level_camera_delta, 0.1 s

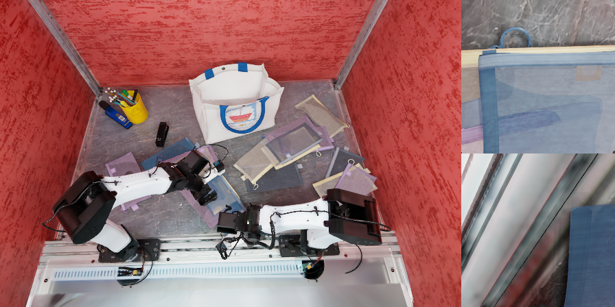R 47 910 170, -5 99 11, -55 -12 82, 1. L -90 891 324, 39 91 15, 54 -9 -84, 95. Camera 934, -1 88 47, 100 1 0

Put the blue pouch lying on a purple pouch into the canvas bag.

R496501500500502502499 L498508501499499502500
